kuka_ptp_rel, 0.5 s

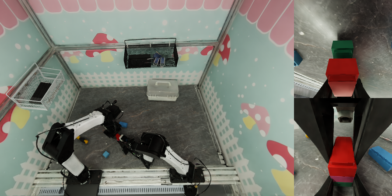R joints 67 135 37 88 13 3, 216 113 29, 58 80 -17, 81 -59 -2, 31. L joints -30 99 66 -60 13 -80, 231 131 69, -15 -17 -97, 78 -63 -1, 31. Camera -100 -79 898, 62 0 -79, -1 -100 -1

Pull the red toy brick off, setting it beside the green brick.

R: PTP_REL {A1 -0.12, A2 -1.17, A3 -0.39, A4 -0.87, A5 -0.25, A6 0.08}
R: GRIP(0.0)
L: PTP_REL {A1 -0.13, A2 -0.46, A3 0.68, A4 -0.89, A5 -0.16, A6 -0.15}
L: GRIP(0.0)
